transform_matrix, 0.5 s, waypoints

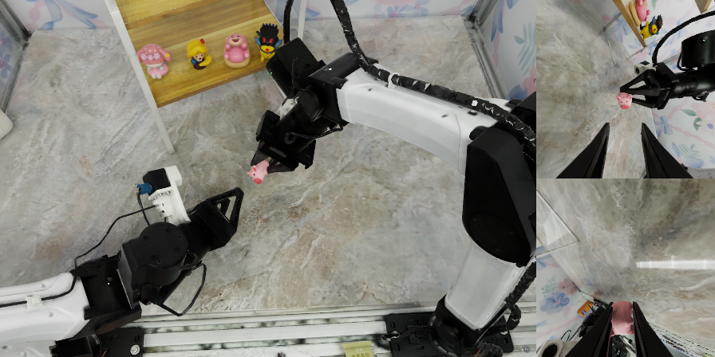R 291 -8 96, -6 53 -85, -31 -82 -48, 23. L 212 50 126, 78 -54 -30, -9 -58 81, 44. Camera -41 -4 701, 45 -2 -89, -5 -100 0
right matrix: 0.948 -0.312 -0.063 0.291 -0.234 -0.818 0.525 -0.008 -0.216 -0.483 -0.848 0.096; gripper: 0.023
left matrix: 0.615 -0.093 0.783 0.212 0.606 -0.580 -0.545 0.050 0.505 0.809 -0.300 0.126; gripper: 0.044

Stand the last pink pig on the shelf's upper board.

right matrix: 0.965 -0.263 -0.014 0.295 -0.203 -0.774 0.600 -0.007 -0.169 -0.576 -0.800 0.119; gripper: 0.019
left matrix: 0.603 -0.114 0.789 0.231 0.628 -0.542 -0.558 0.034 0.491 0.833 -0.255 0.137; gripper: 0.045
